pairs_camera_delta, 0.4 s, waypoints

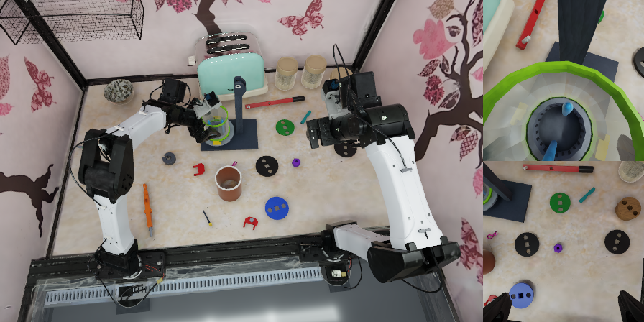R 224 -79 742, -10 -4 99, 97 -21 9, 96. L -103 -130 982, 66 7 74, 39 82 -43, 95. Camera 915, -1 -45 -89

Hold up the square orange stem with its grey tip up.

R: position x=+0 y=+0 z=+0 | L: position x=-35 y=-7 z=-49 rotation rx=+0.2 ry=+0.0 rz=-0.8 grip=+1
